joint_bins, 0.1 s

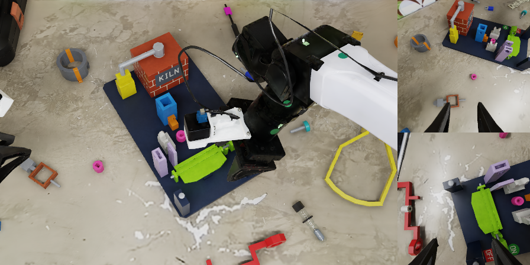R joints 30 106 87 -66 -27 -69, 268 -50 121, -19 43 -88, 97 22 -10, 67. L joints 14 59 50 -48 37 43, 262 267 185, 55 -48 -68, -65 -76 1, 33. Camera 11 17 709, 46 -3 -89, -3 -100 2

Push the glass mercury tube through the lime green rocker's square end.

127 120 120 131 133 142 183 128 128 128 128 128 128 91
